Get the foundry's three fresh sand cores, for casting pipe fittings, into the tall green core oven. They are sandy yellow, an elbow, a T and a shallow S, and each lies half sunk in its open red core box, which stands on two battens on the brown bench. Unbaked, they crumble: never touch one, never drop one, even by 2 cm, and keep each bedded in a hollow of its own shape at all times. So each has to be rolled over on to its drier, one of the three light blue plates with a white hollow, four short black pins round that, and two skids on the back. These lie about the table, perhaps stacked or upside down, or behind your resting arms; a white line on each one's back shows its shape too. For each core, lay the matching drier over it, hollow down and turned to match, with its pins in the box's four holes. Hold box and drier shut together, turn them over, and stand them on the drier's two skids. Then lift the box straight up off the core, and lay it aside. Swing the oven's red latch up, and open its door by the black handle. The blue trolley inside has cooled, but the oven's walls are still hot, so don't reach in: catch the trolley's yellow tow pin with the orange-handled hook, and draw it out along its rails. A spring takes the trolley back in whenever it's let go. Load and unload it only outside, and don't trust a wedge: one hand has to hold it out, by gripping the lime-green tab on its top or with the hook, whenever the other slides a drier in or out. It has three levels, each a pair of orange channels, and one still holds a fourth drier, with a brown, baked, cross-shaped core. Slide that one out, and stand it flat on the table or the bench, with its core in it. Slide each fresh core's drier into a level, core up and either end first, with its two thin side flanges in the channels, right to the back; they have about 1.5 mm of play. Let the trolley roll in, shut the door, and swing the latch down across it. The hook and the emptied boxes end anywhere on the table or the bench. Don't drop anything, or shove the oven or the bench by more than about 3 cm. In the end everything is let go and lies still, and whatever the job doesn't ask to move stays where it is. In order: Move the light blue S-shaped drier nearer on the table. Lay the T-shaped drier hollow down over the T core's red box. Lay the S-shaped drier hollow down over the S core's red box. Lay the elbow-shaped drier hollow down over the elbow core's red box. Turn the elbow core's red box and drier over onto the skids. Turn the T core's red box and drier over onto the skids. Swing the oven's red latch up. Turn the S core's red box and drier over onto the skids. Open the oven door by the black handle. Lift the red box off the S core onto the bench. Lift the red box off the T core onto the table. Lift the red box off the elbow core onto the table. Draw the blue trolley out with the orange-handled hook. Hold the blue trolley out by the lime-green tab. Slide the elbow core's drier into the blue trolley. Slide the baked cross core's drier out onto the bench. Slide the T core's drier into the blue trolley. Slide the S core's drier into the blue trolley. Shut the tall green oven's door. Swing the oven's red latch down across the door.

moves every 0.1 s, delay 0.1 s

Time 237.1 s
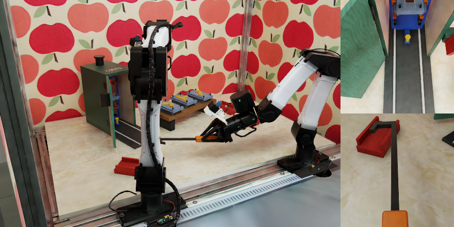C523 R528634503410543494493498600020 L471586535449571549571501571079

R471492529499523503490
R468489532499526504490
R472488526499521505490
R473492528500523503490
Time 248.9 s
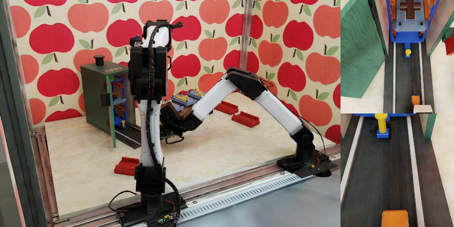C523 R477651544438546563571499571020 L471586535449571549571501571079

R529473469501505508490
R529474469501504508490
R530475470501504508490
R530476470501504508490
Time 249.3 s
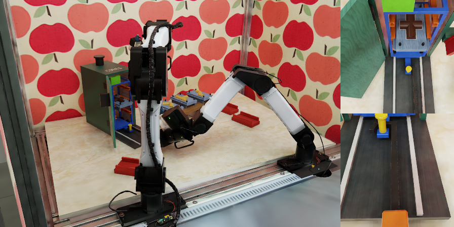C523 R486651535438546563571498571020 L471586535449571549571501571079

R522475478501504508490
R519479480500504507490
R517482482500503506490
R517485482500503505490
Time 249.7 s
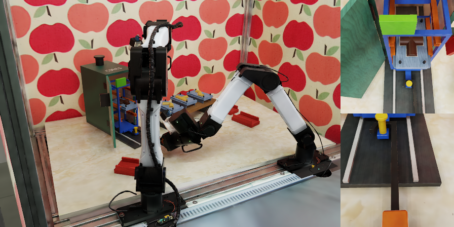C523 R492651529438546564571498570020 L471586535449571549571501571079

R516486484500503505490
R514488485500502504490
R514489487500501503490
R513490487
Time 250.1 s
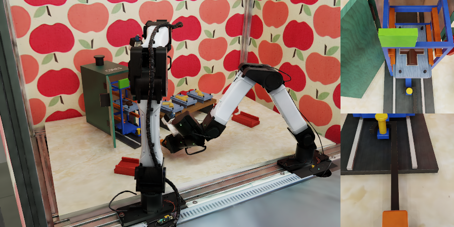C523 R495651526439546564572499570020 L471586535449571549571501571079

R512491487
R512492487500500502490
R512493487
R511494488
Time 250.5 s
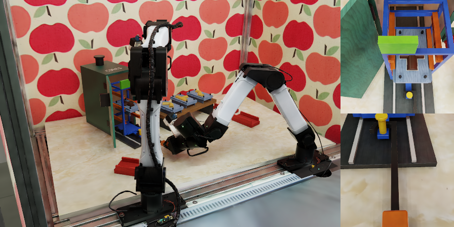C523 R497651524439545565572498569020 L471586535449571549571501571079

R510493489
R508493491
R508493492
R508493492
